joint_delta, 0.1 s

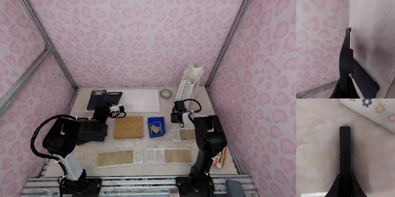R joints 7 106 56 -11 6 9, 414 -264 16, 49 -3 -87, -5 -100 0, 16. L joints -15 106 48 37 -13 85, 489 215 111, 93 -1 -36, -36 0 -93, 7. Camera -118 -55 890, 64 0 -77, -1 -100 0

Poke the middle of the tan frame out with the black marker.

R500500500500500500513 L501505503498501499496
